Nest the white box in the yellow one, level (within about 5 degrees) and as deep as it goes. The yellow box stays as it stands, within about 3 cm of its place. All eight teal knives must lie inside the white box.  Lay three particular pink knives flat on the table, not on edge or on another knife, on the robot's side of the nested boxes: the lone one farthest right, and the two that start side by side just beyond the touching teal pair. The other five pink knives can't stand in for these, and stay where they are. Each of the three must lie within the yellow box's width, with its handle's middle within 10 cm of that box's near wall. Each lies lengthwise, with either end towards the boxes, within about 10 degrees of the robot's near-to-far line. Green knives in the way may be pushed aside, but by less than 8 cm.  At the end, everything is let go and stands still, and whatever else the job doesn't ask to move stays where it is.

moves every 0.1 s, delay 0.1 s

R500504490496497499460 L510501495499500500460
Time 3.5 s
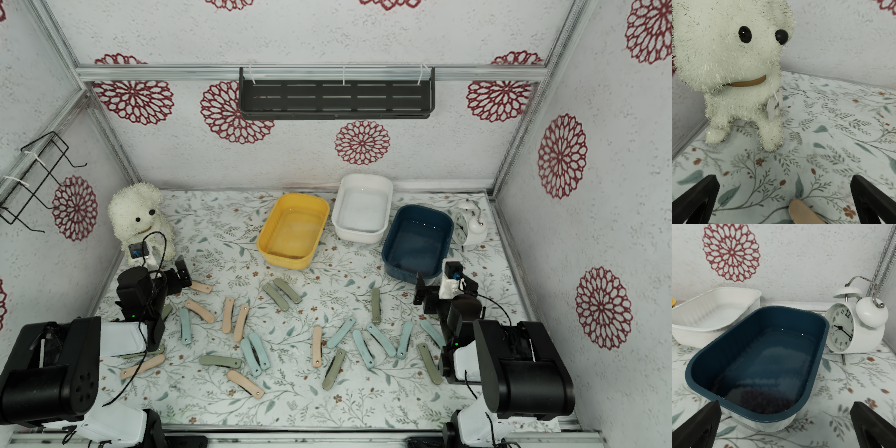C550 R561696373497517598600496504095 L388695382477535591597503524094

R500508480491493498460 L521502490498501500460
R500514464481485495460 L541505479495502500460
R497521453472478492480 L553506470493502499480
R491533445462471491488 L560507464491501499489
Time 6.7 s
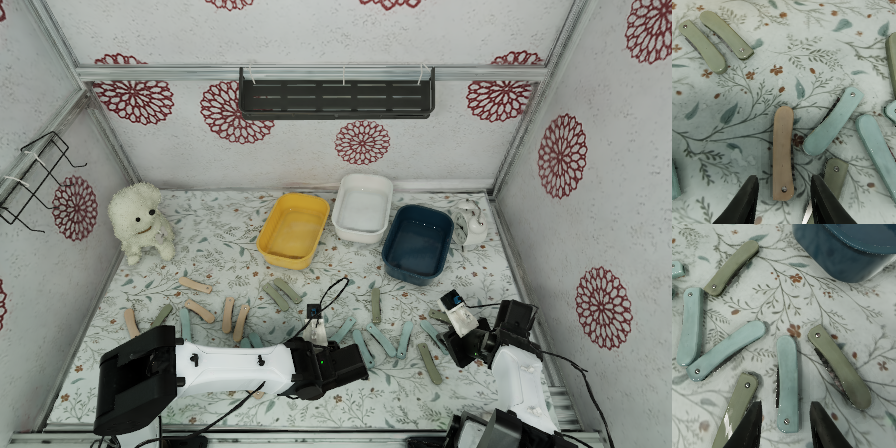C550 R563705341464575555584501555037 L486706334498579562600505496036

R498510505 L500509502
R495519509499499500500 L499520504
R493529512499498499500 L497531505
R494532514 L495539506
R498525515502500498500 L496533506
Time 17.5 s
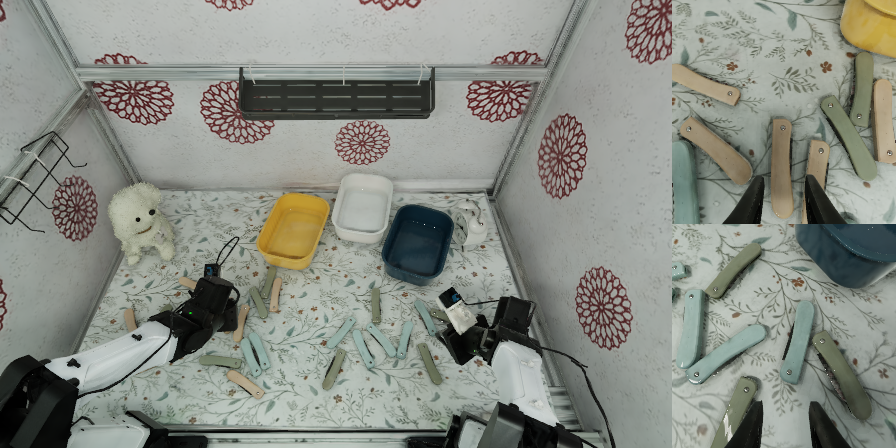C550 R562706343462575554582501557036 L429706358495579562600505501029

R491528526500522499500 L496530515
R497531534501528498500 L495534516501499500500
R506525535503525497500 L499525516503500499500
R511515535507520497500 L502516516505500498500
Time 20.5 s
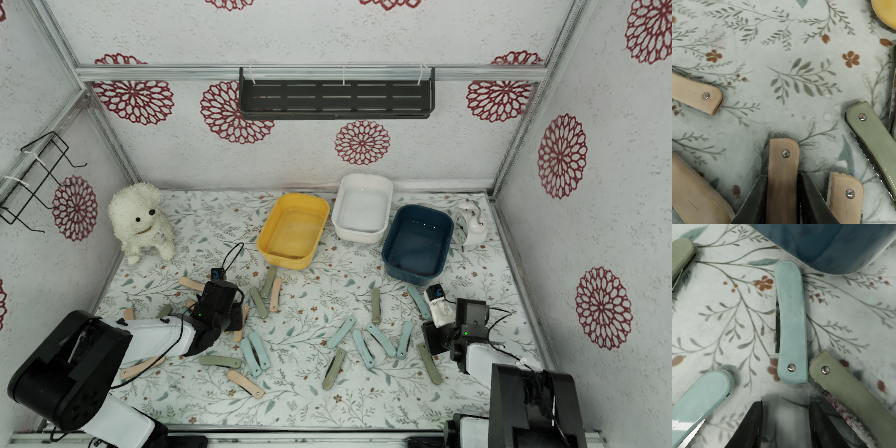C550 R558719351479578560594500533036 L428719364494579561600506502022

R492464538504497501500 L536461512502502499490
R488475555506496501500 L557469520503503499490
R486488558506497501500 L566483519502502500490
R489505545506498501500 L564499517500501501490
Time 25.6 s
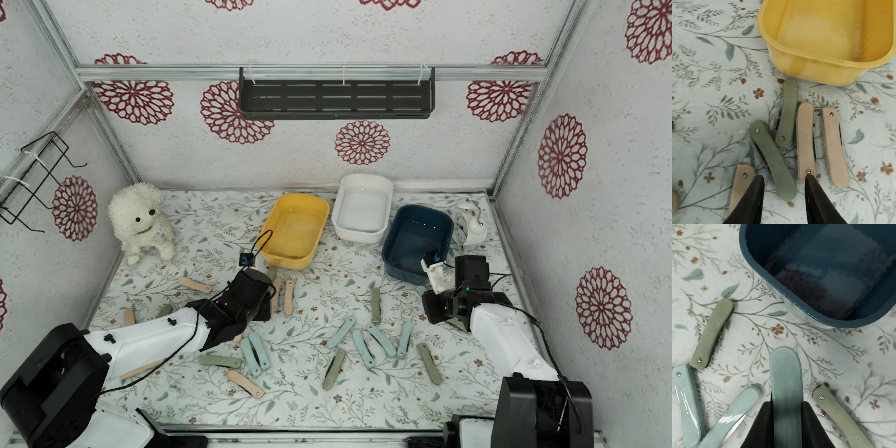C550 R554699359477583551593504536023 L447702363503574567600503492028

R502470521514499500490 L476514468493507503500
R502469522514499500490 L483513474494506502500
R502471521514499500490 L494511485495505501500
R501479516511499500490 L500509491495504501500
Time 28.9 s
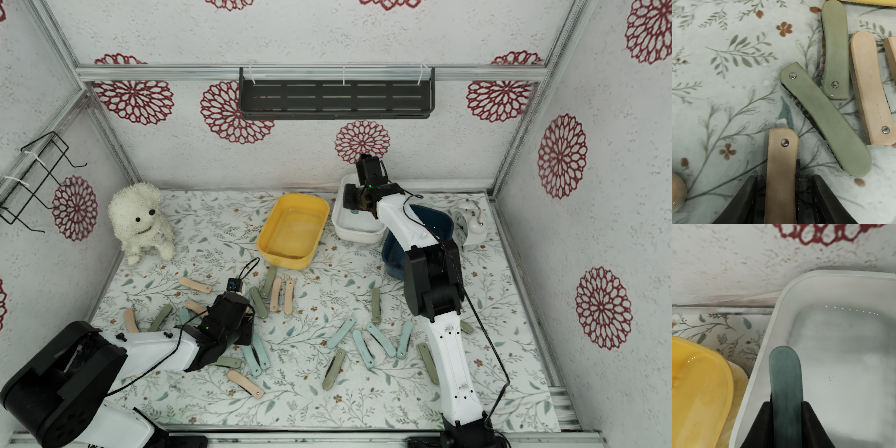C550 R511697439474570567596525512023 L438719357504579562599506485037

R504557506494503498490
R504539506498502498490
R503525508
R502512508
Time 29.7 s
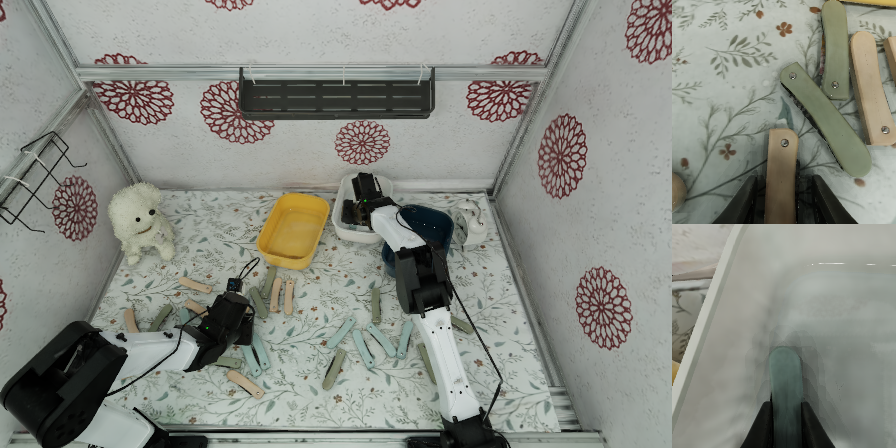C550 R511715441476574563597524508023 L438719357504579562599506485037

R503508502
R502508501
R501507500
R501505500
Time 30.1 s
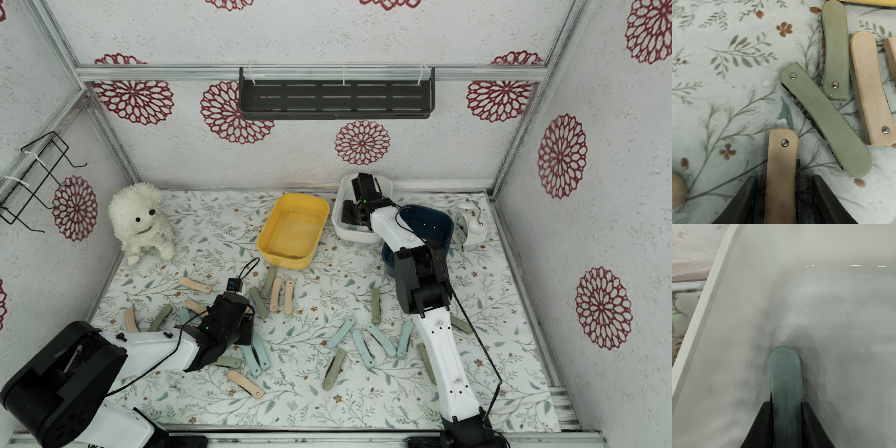C550 R511716442477574563597524507023 L438719357504579562599506485037

R501502500
hold
hold
hold
R500499500500500500514 L500500500500500500462
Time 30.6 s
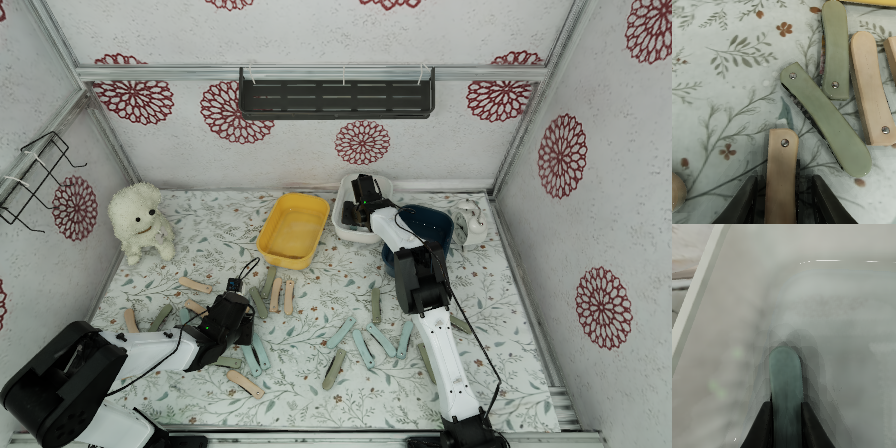C550 R511717442478574563597523507023 L438719357504579562599506485037

R500500500500500500514 L500500500500500500462
R500499500500500501513 L500500500500500500479
L500500500500500500479
L500500500500500500479
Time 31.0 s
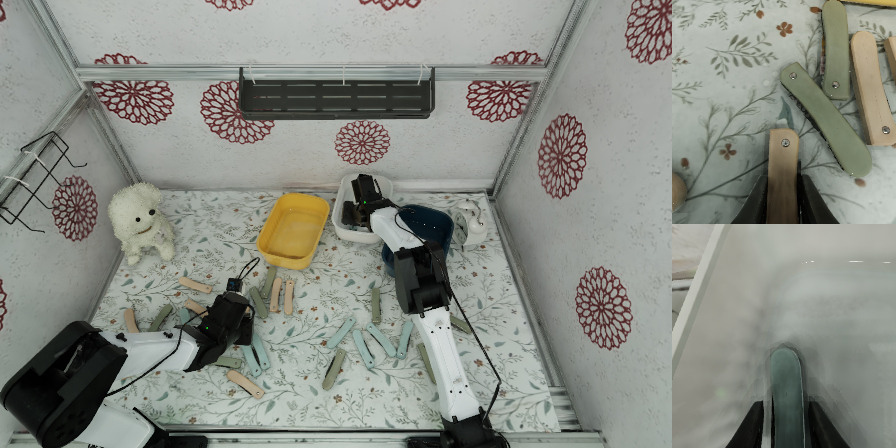C550 R511717442478574563597523507035 L438719357504579562599506485022

hold
R499488497 L500489500
R499476495 L501477500
R499452490500500500500 L518468510500498500490
R498426487500501499500 L537460522502497499490
R503410472501503499500 L556469534502495499490
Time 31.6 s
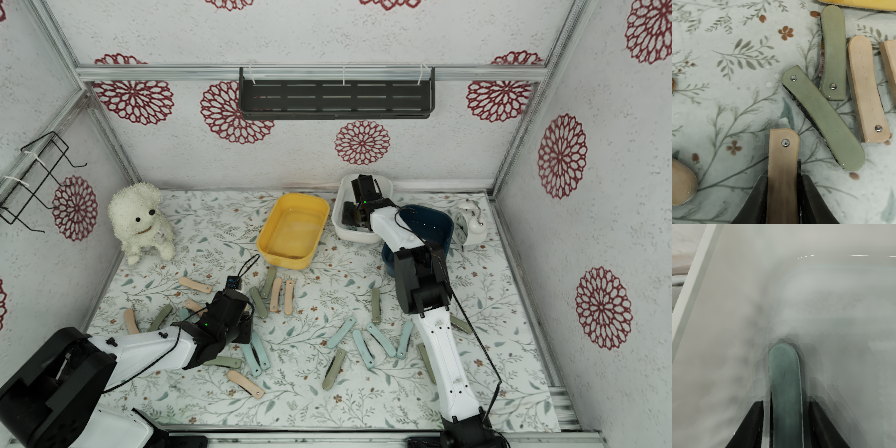C550 R512716440478576561597523506035 L440715358504579561599506486022

R507401458503505498500 L563486534500494500490
R515425435502507496500 L560500533498492502490
R520454424502509495500 L558501532499491502490
R525483420501510494500 L553497531501491501490
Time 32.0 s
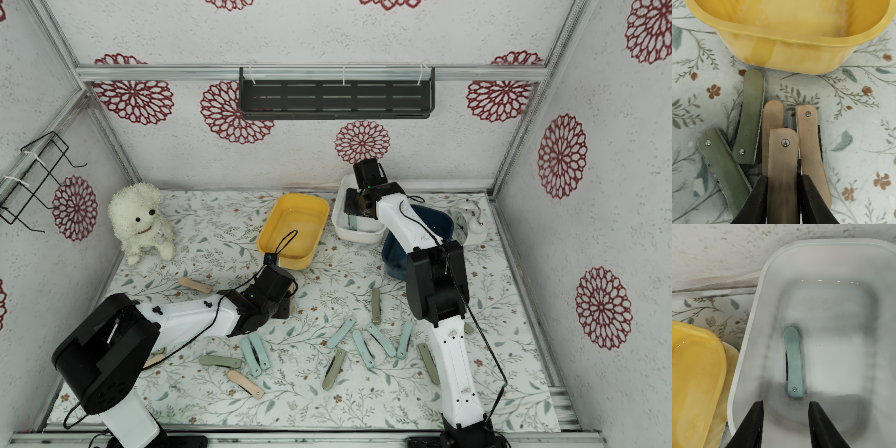C550 R514692427483576563598520503035 L462711370504579561599505487022

R526494425501511494500 L548496529502492501490
R527492430503512494500 L531507522502493502490
R526484431506513494500 L517518515501495502490
R527484430507513494500 L504522508500496503490
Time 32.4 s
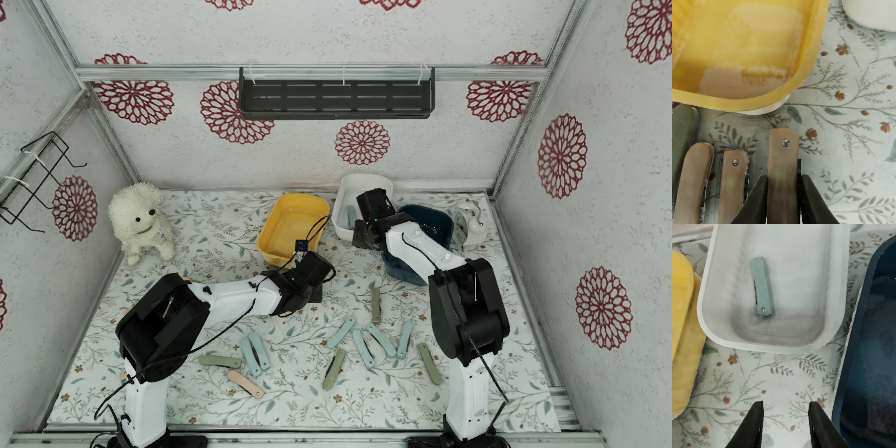C550 R521694400494580559599512493035 L477713380502579561600504492022

R528489429506513494500 L502517506501497502490
R529499429505513494500 L499504508504498500490
R531507427503514494500 L494498506504498499490
R531515427503513493500 L493498504503499500490
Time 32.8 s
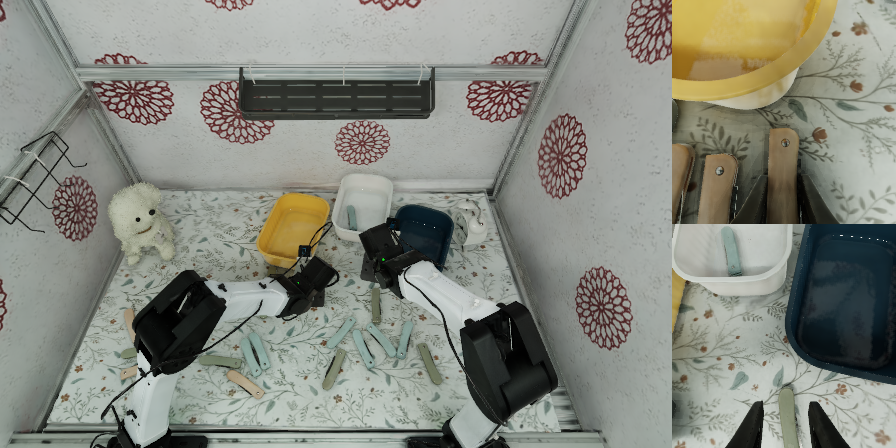C550 R527693376505578562599507484035 L477719380500580560600506493022

R532519428502513493500 L493497503
R531523432502512494500 L493498501
R531524437501512494500 L494498500
R527520451501510495500 L494498499
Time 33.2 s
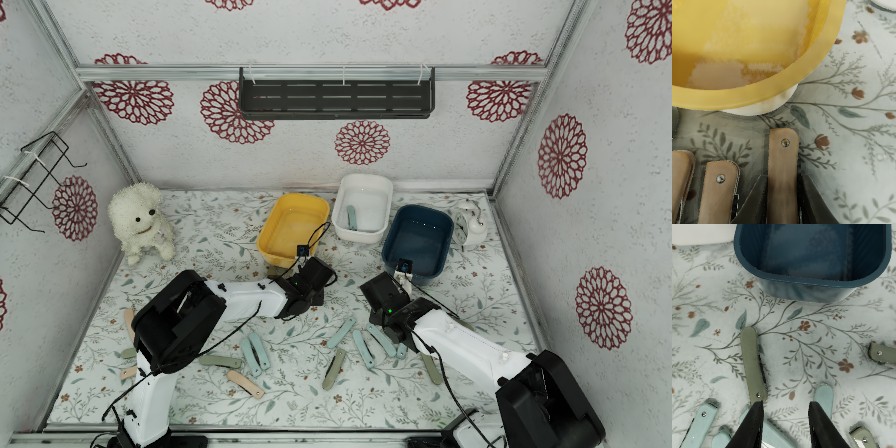C550 R533700353513577562597502477035 L477719381500578562600505494022

R524516463501509496500 L494498499
R519508479501507497500 L495498499
R515504488501505497500 L495498499
R512501493501504497500 L497498498
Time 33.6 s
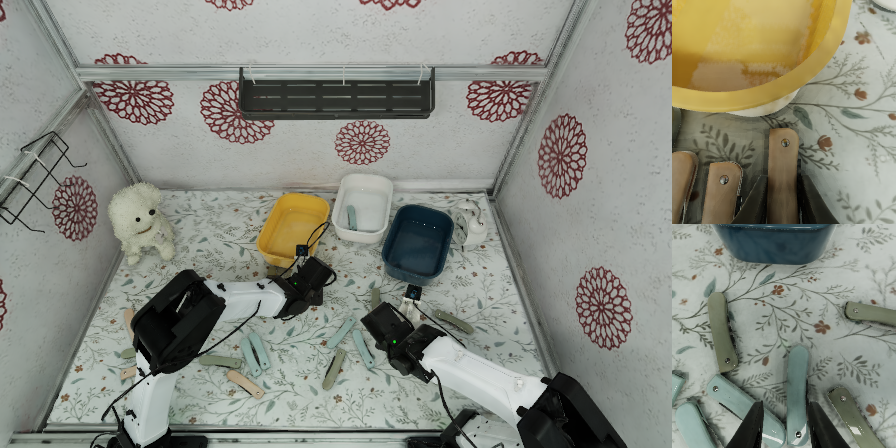C550 R537705343517577561596501472035 L476719382500578562600505494022

R511501493501503496500 L498498498
R511501493500502496500 L499498499
R511502493500501496500 L500498499
R509502494500501496500 L500498500
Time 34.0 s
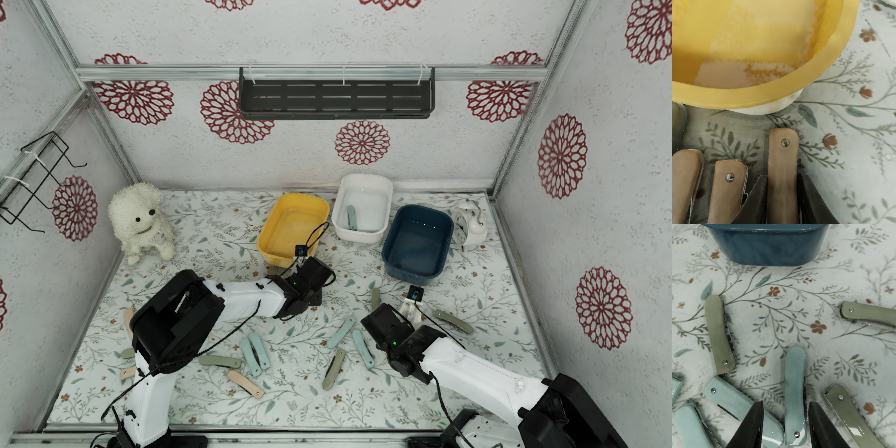C550 R537705343519576562595501470035 L475719381499579562600506494022

R506501496 L501498500
R503500498 L501498500
L502498501
L502498501
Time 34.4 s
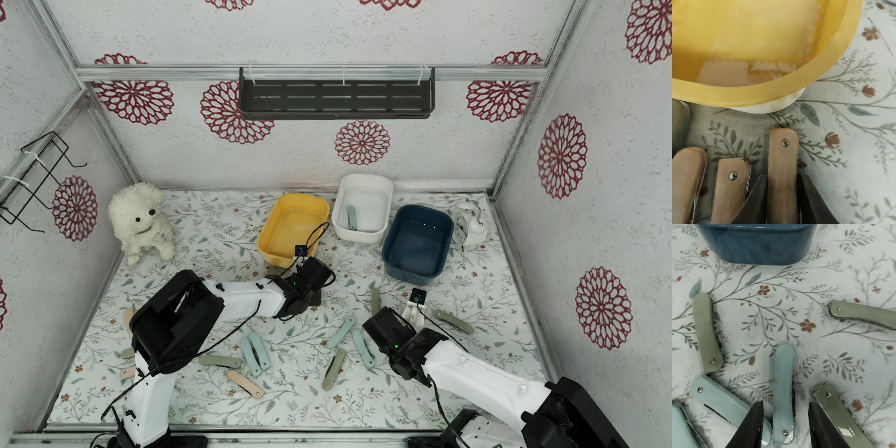C550 R539705341521576562595498469035 L475719381498579562600507494022

L502498501
L502498501
L502498501500500499514
L502498501500500499506
L502498501500500499505
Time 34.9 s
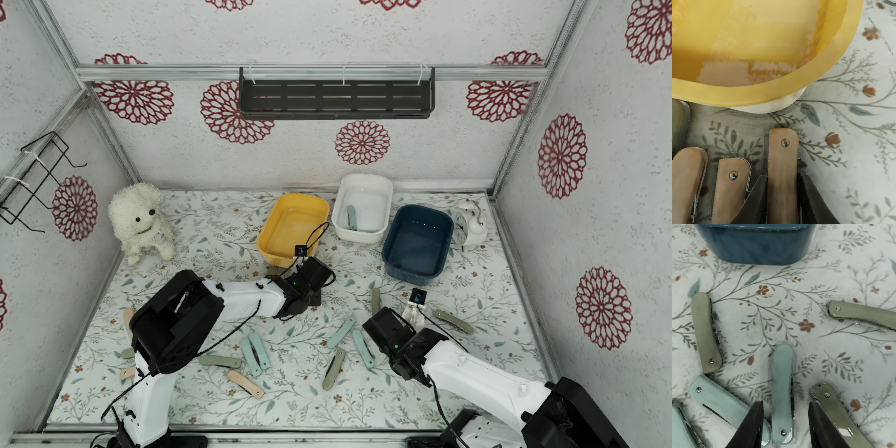C550 R539705341522576562595498469035 L475719381498579562600507494026

L502499501
L503498501
L503498501
L502498501
R500510505 L504484503503500496500
R501520509 L507470505506500494500
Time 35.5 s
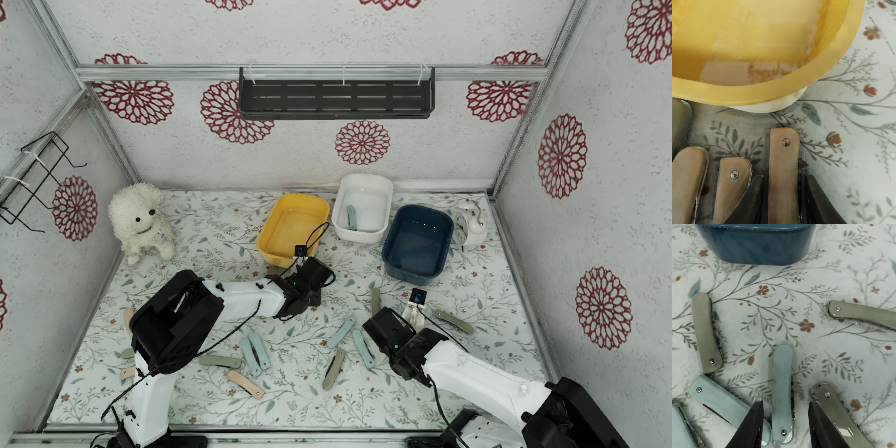C550 R539705341522576562595498469035 L475719381498579562600507494028

R502531513 L508453507509500491500
R501535515 L509443508510500489500
R497527516501498503500 L492454499506498493500
R493519516502497504500 L476468490502497496500
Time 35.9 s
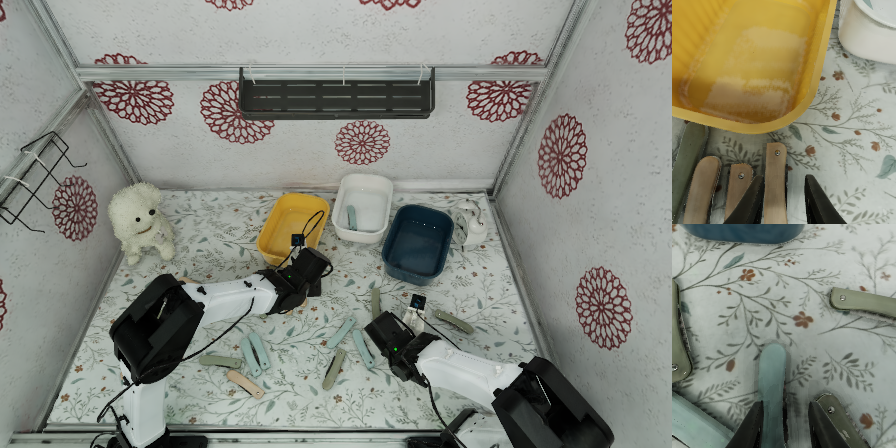C550 R542715343525576560594495467035 L476705383504573568600499494028

R493511511502497504500 L451490477496494500500
R496509505499497502500 L431509467492491502500
R495504504500497502500 L422518463489489503500
R496502504 L422518462489489502500
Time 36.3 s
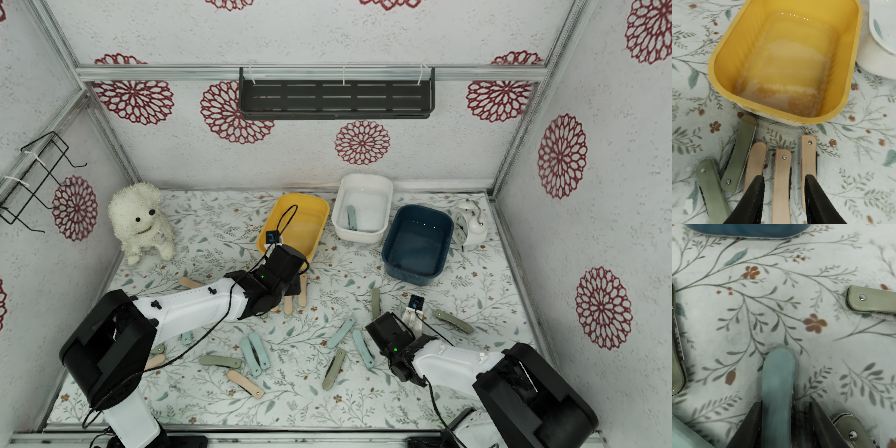C550 R541718345523575562595497468035 L461698376501574568600498501028

R497502503 L425516462489489502500
R498503502 L425515461489489501500
R498503501 L426516461489490502500
R498502500 L426518460489491502500
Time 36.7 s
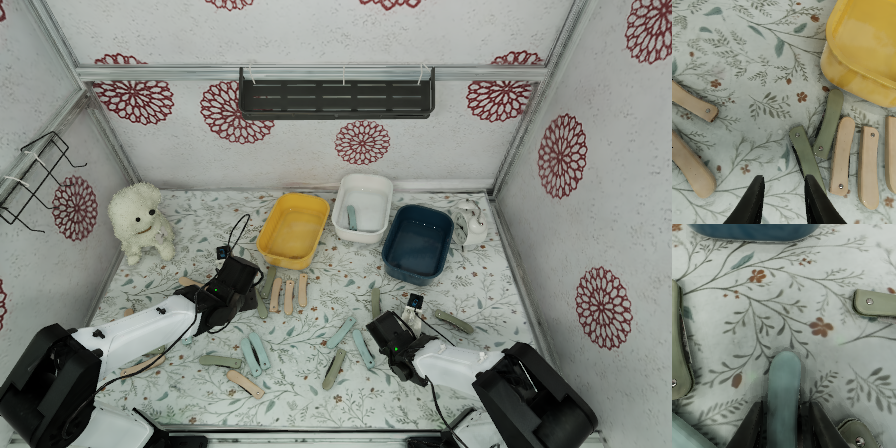C550 R540719346521575562595499470035 L435700365490579561599500516028

L431519461489494502500
L436518462489496502500
L454516470491500502500
L469514477493503501500
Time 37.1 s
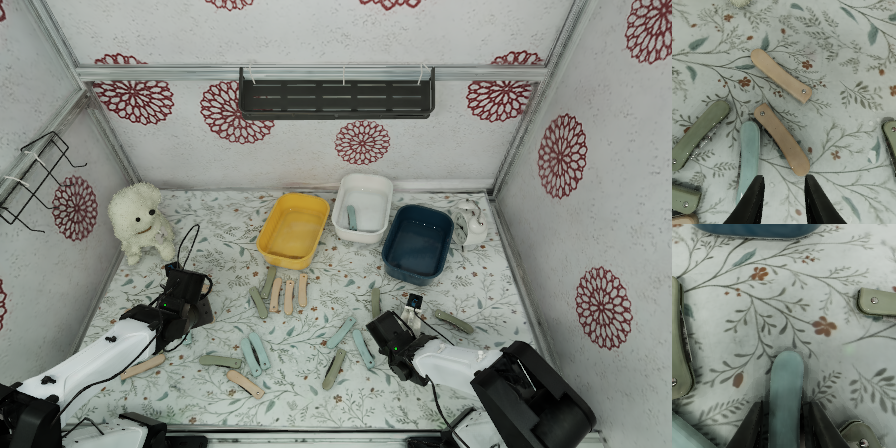C550 R540719346520576562595499470035 L411702354481583553595502530028

L488513486494506501500
L497512491495506500500
L502510495496505500500
L502509496497503500500
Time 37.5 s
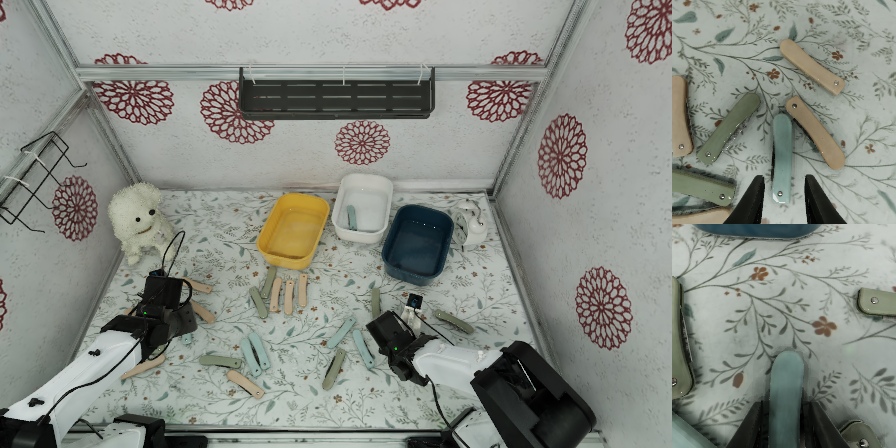C550 R540719346520576562595499470035 L405703350481584551596504528028

L501508497497502500500
L501508497
L500507497
L500506498
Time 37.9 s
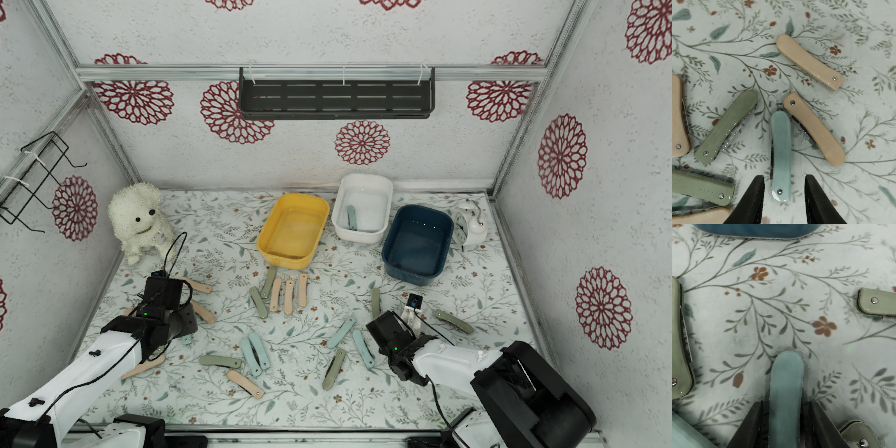C550 R540719346520576562595499470035 L405704350482585550596505526028

L500504499
L500502501
hold
hold
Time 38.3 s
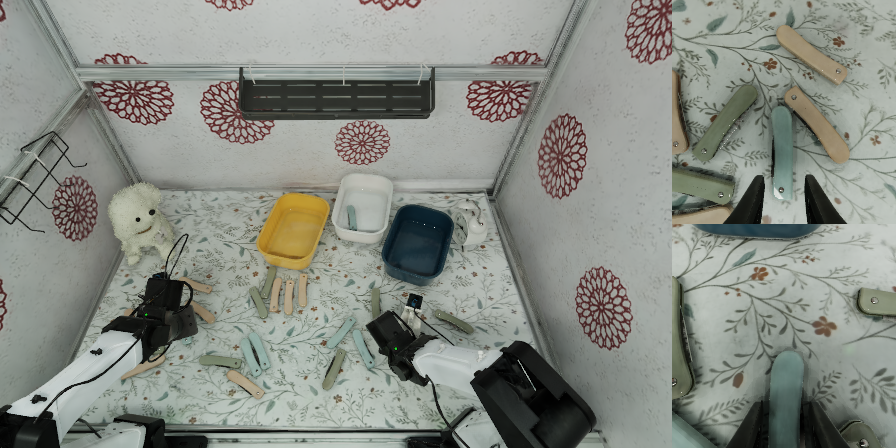C550 R540719346520576562595499470035 L405706349483586548597505525028

hold
hold
R501500500500500500464
R501500500500500500464
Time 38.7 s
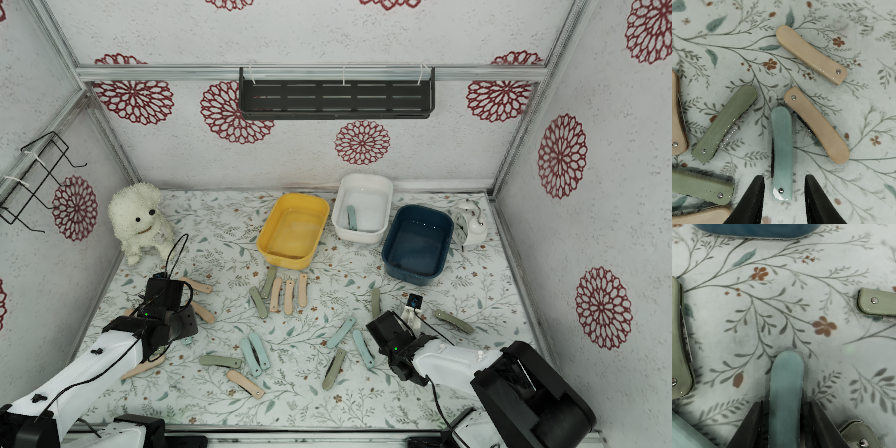C550 R540719346520576562595499470029 L405706349483586549597505525028

R501500500499500500478
R501500500500500500478
R501500500500500500478
R500488503
R499476506
R497453515
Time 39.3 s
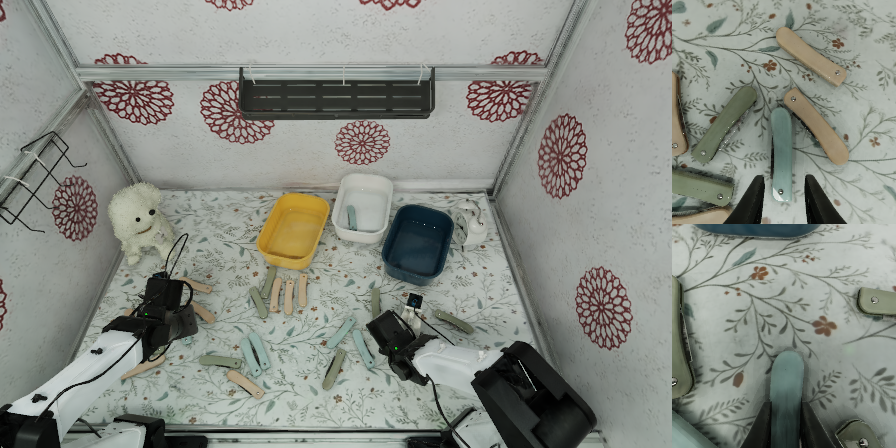C550 R540718346520576561595498470023 L405706349483585549597505526028

R493433524502499500490
R489429539501498500490
R489437547499497498490
R487461557497496496490
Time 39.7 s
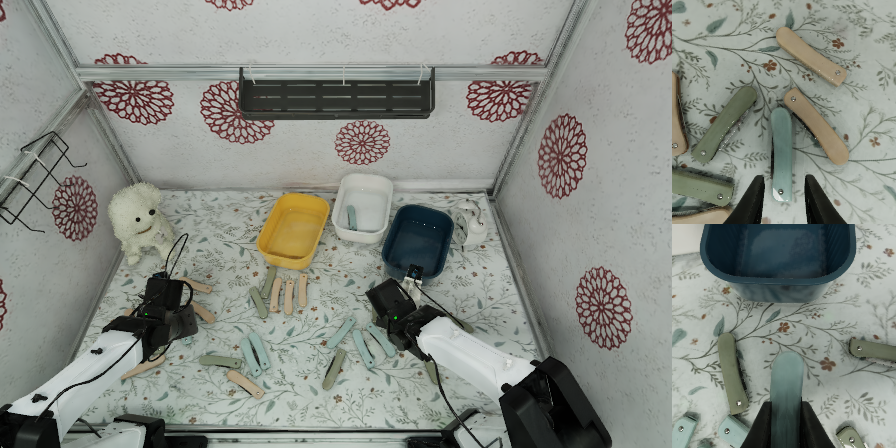C550 R537698356518575564595503470023 L405706349483585549597505526028

R484480563496495496490
R480492569497494497490
R478493575500494499490
R475490580502494500490
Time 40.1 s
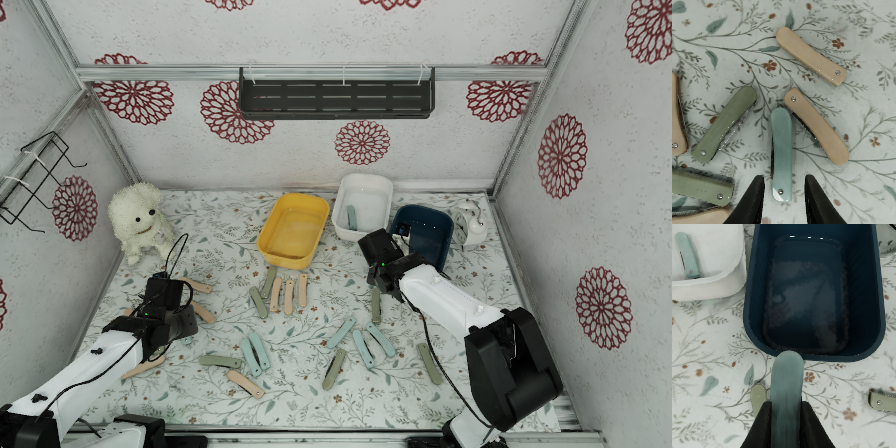C550 R532692377519578560596498472023 L405706349483585549597505526028

R475488581503494500490
R474489581503494500490
R476490580502494500490
R477494578501495499490
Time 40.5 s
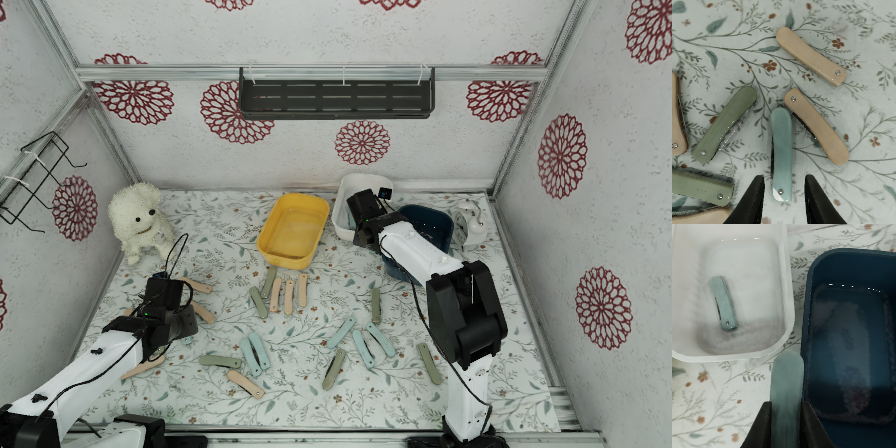C550 R524690404516577562597499476023 L405706349483585549597505526028

R479498577500495499490
R484518566499496499490
R490538555498496498490
R499558534496497497490
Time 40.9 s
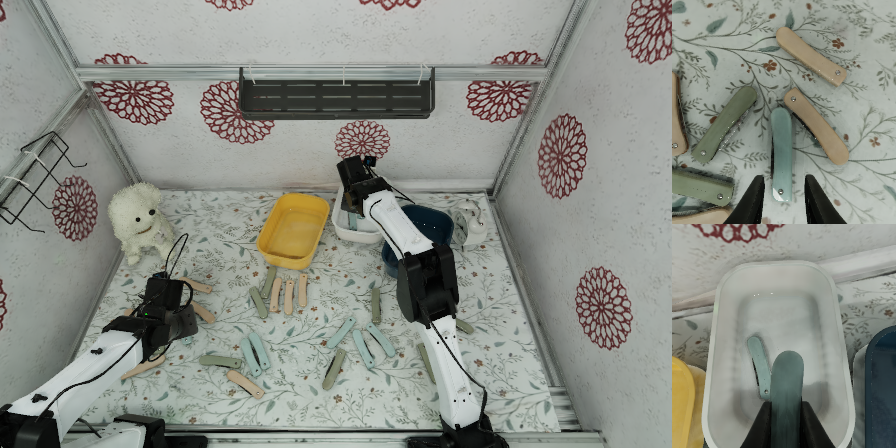C550 R517691431513574566598502479023 L405706349483585549597505526028

R503566522496498497490
R504557514497499498490
R501542518
R498528519505499501490
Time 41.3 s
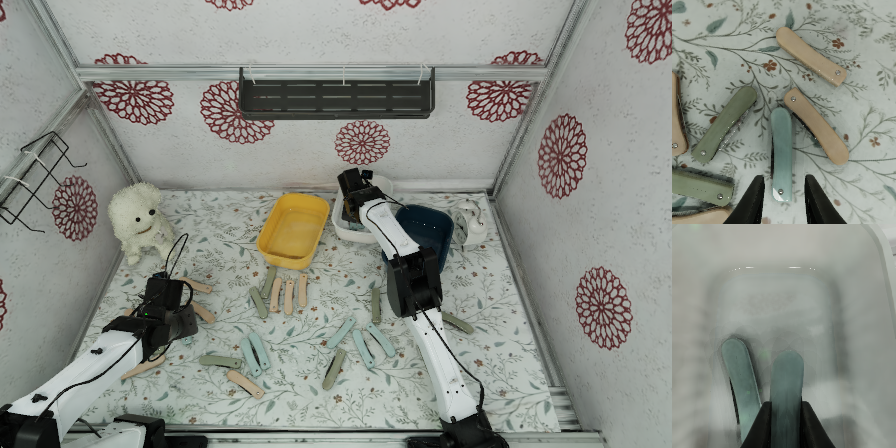C550 R519711437514579559598496481023 L405706349483585549597505526028

R497517519506499502490
R497503517507499502490
R497501513506499502490
R498500510505499501490
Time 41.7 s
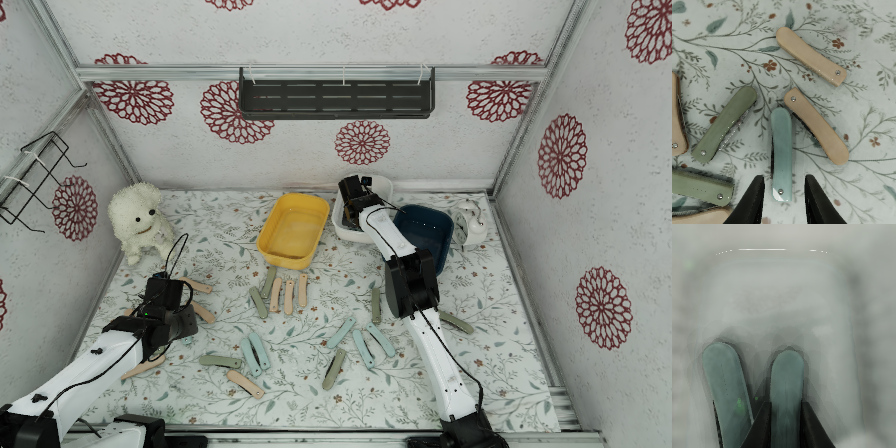C550 R519718439514579560598497481023 L405706349483585549597505526028

R498501509504500501490
R499501507504500500490
R499500507504500500490
R499501506503500500490
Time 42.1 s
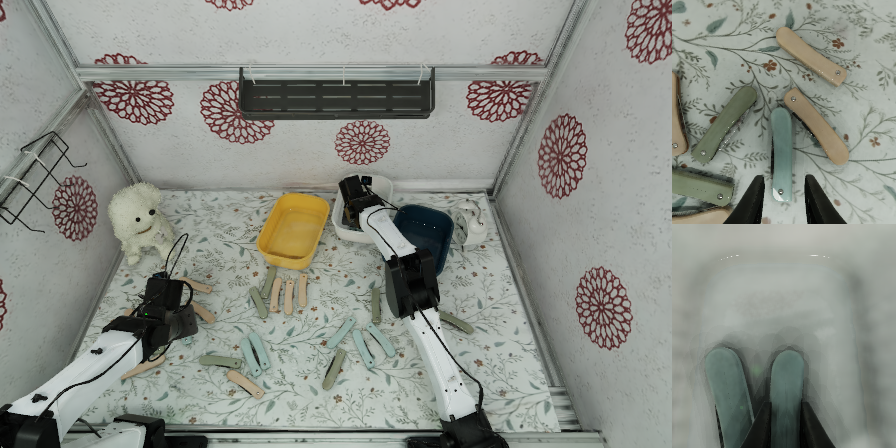C550 R519718440513578561598498482023 L405706349483585549597505526028

R500501504
R500501502
R501501502
hold
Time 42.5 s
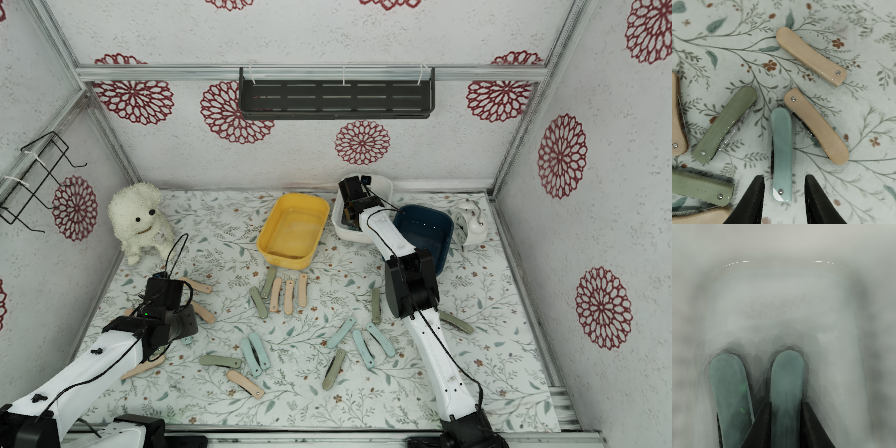C550 R518718441512577563598499482023 L405706349483585549597505526028

hold
hold
hold
hold
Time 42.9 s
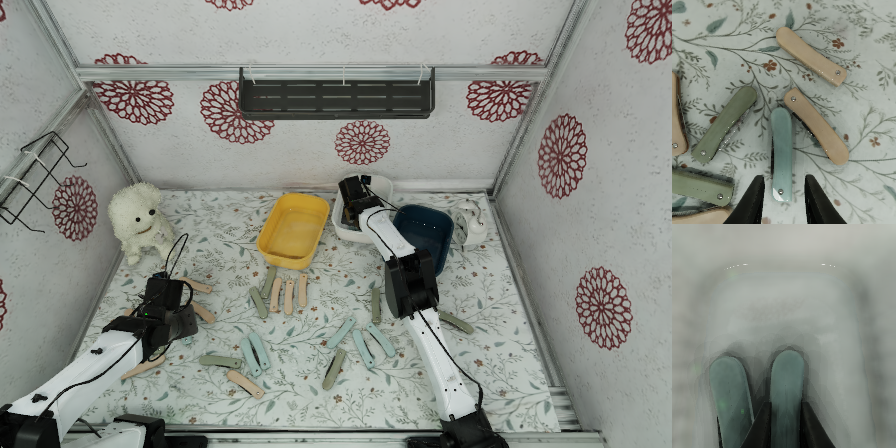C550 R518718442512576564598499482023 L405706349483585549597505526028

R501499499499500500516
R501499499500500500516
R501500499500500500514
hold
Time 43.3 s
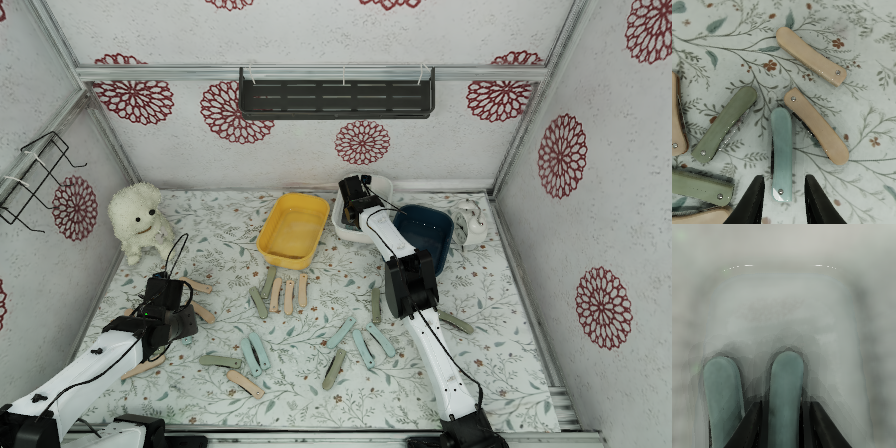C550 R518718442513576563598499482037 L405706349483585549597505526028

hold
R500500498
R499487493
R499475489
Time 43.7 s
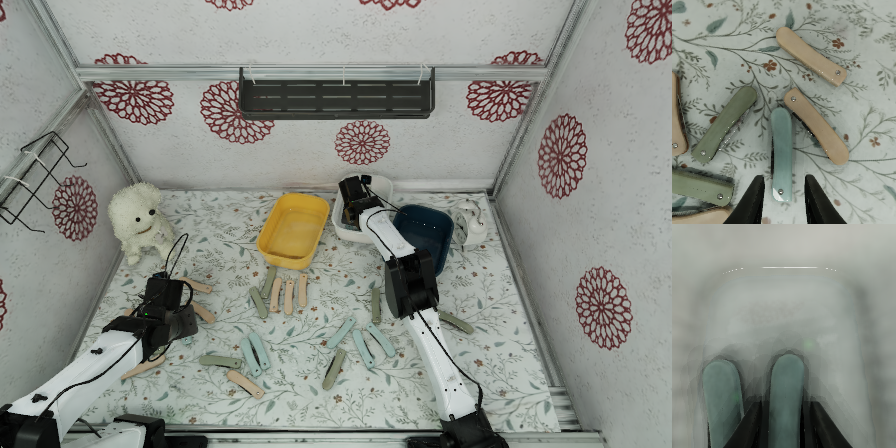C550 R518718442513576564598499481037 L405706349483585549597505526028

R497449481498498500500
R494423478500497500500
R493410465503491502500
R493407452504486502500
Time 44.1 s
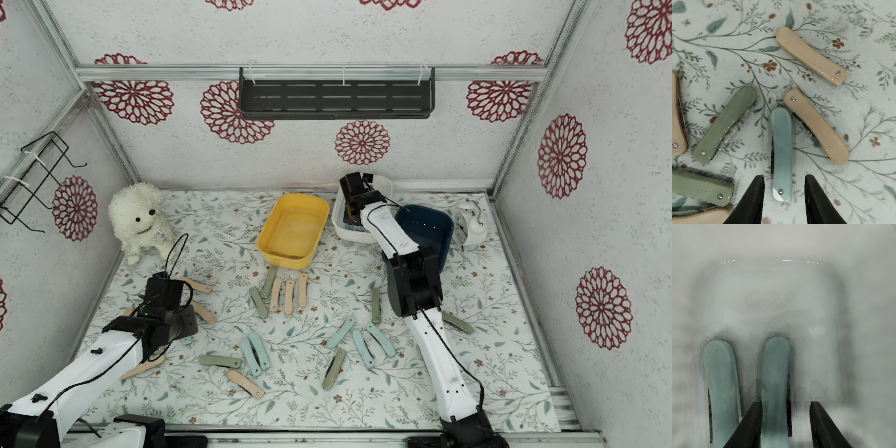C550 R520710437514579560598496482037 L405706349483585549597505526028

R495434433504480503500
R491456432508476505500
R491482429507473505500
R490491432508472506500
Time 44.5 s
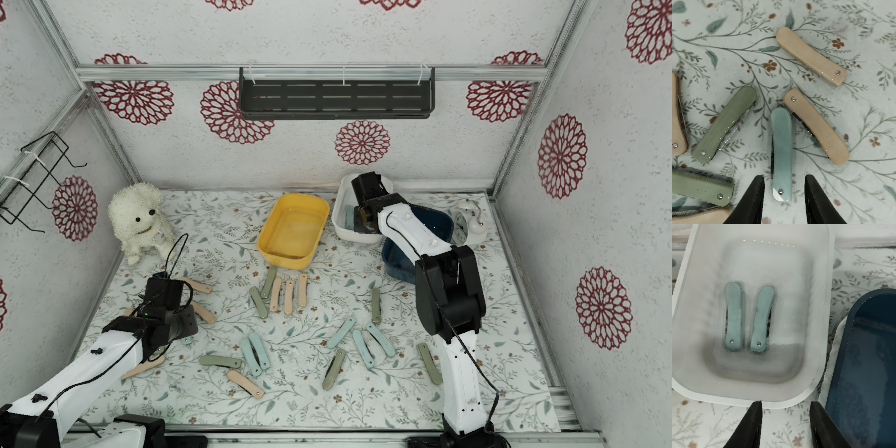C550 R524695411506581558600495498037 L405706349483585549597505526028

R488490436509470507500
R488486436510470507500
R488486437511469507500
R490491435510470507500
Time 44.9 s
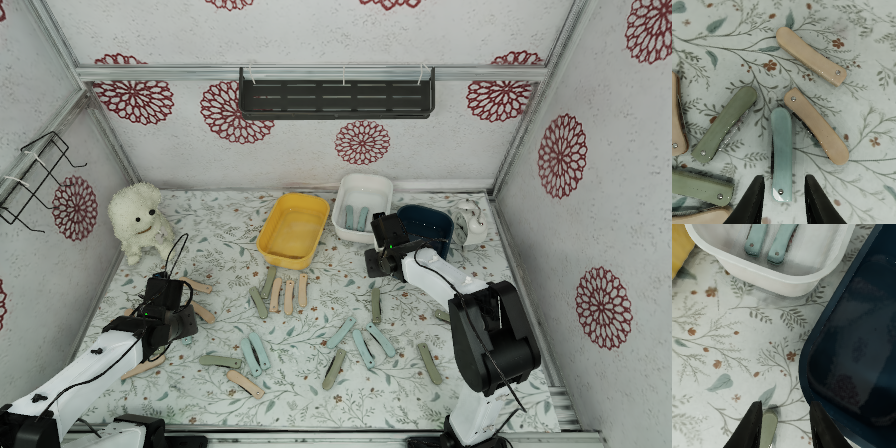C550 R528699384490582556597496523037 L405706349483585549597505526028

R491499432508471506500
R492503430507472506500
R493506434506475506500
R493507438505477505500
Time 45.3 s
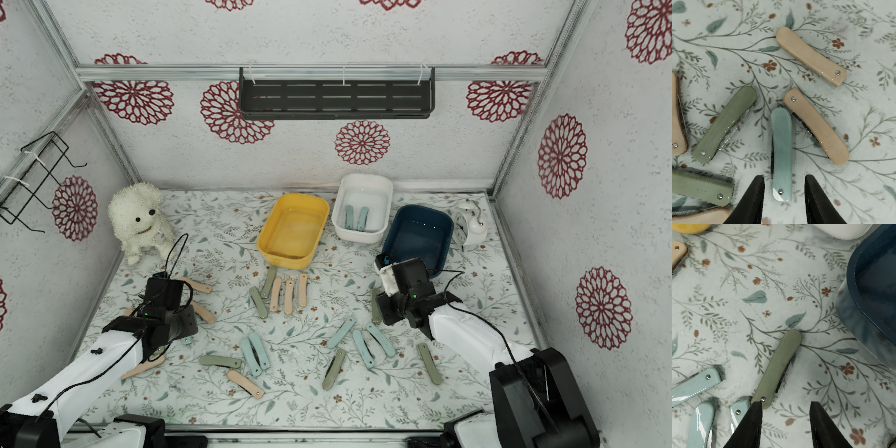C550 R530703358473580554588498547037 L405706349483585549597505526028

R492504453505483505500
R491502465503488504500
R490499481502492504500
R490498490500494503500
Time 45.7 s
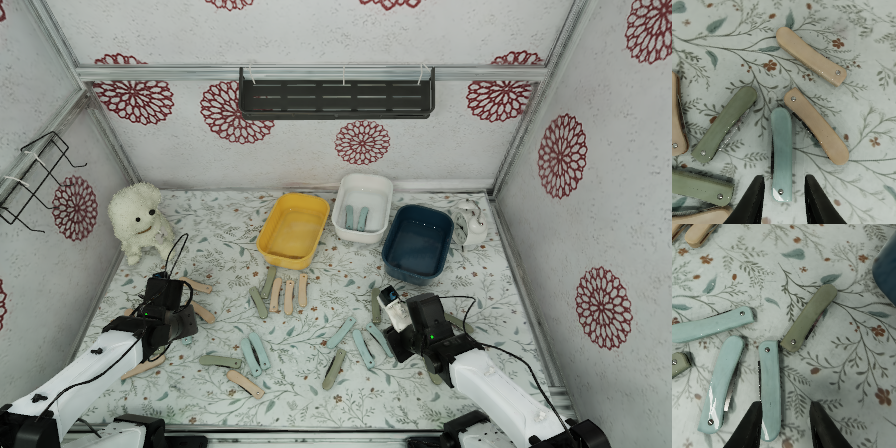C550 R532706343465577553581498558037 L405706349483585549597505526028

R492497496500496503500
R492496498500496503500
R492496498500496503500
R492496498500497503500
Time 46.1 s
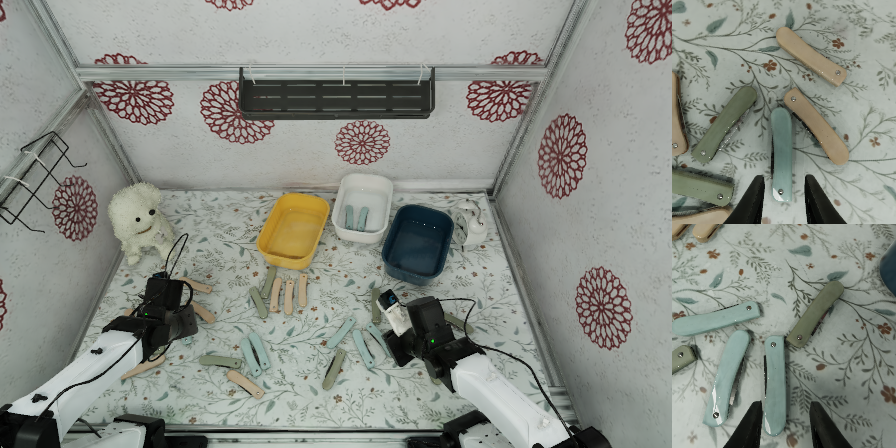C550 R531706342464577552580498560037 L405706349483585549597505526028

R493496499500497503500
R495496499
R497496501
R499497501
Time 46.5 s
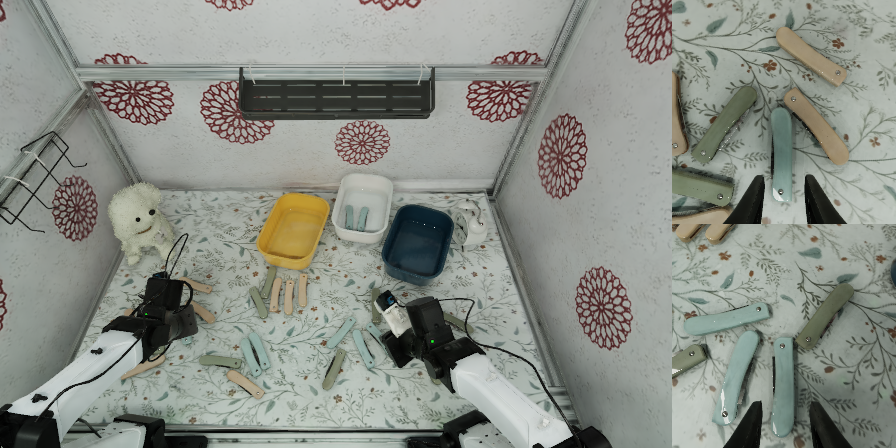C550 R530706341460577550579500562037 L405706349483585549597505526028

R500497502
R500497502
R500498502
R500498502
R500498502
R500498502
R500498502
R500498502
R500498502
R500498502
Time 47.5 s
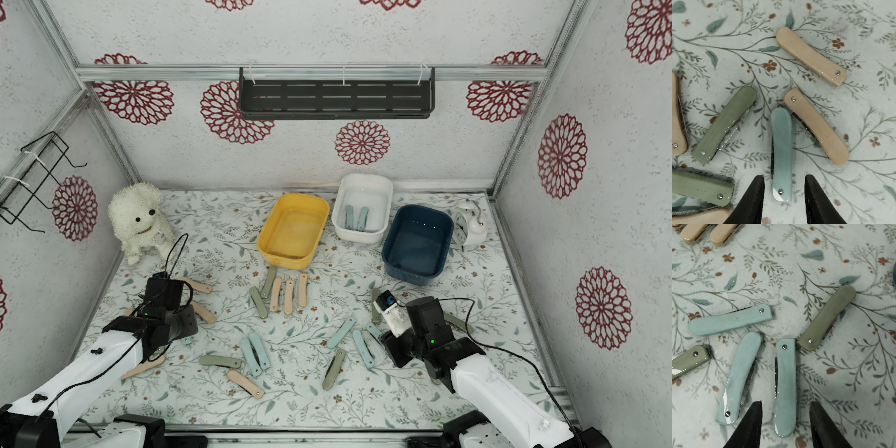C550 R529706341460576550578500562037 L405706349483585549597505526028

hold
hold
hold
hold
